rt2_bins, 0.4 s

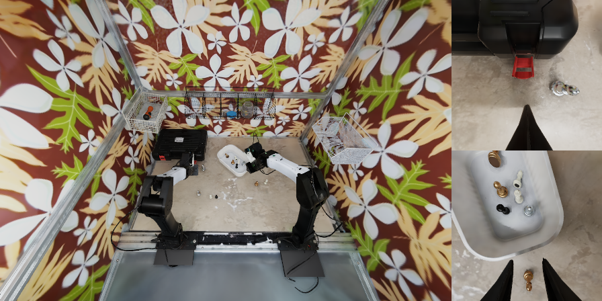R 392 -102 87, 33 16 -93, 45 -89 0, 45. L 402 278 49, 55 1 -83, 0 -100 -1, 0. Camera -116 66 895, 63 -1 -78, 0 -100 1

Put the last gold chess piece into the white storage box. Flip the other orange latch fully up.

0 91 107 122 130 125 128 127 129 127 129 129 128 128 255
